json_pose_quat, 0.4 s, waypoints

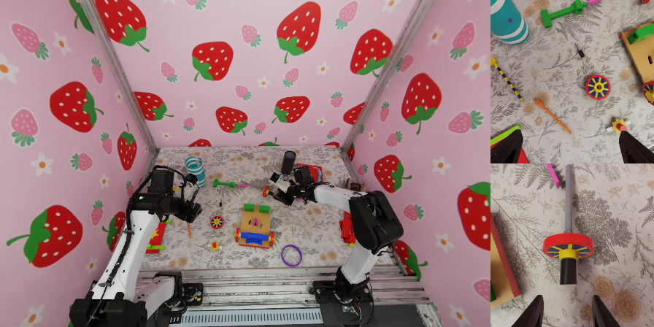R 389 -112 63, 42 50 -76, 83 -55 9, 45. L 253 258 193, 45 -26 -85, -49 -87 0, 87. Camera -132 66 863, 67 -2 -74, -2 -100 1
{"right": {"position": [0.389, -0.112, 0.063], "rotation": [0.126, -0.818, -0.458, -0.325], "gripper": 0.045}, "left": {"position": [0.253, 0.258, 0.193], "rotation": [0.071, 0.931, -0.245, 0.261], "gripper": 0.087}}

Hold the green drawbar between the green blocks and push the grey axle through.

{"right": {"position": [0.391, -0.109, 0.068], "rotation": [0.140, -0.811, -0.458, -0.336], "gripper": 0.046}, "left": {"gripper": 0.088}}
